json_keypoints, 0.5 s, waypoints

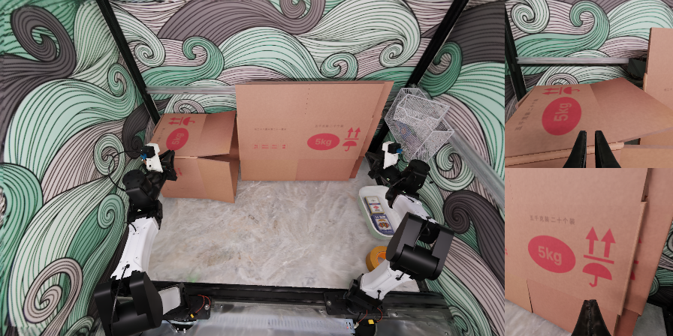R 465 -423 273, 93 36 -6, 36 -93 -1, 0. L 423 327 361, 97 -24 7, -24 -97 2, 9. Camera -110 38 911, 64 0 -77, -2 -100 -2
{"right": {"points": [353.6, -466.7, 279.5, 461.7, -414.0, 272.7, 468.9, -432.7, 272.5]}, "left": {"points": [307.0, 355.5, 352.6, 419.8, 312.9, 360.8, 426.7, 340.8, 360.3]}}

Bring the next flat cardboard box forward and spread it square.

{"right": {"points": [358.0, -465.7, 280.1, 465.3, -411.4, 273.8, 472.8, -429.9, 273.7]}, "left": {"points": [384.4, 337.2, 391.5, 485.7, 274.8, 417.7, 501.5, 313.1, 414.7]}}
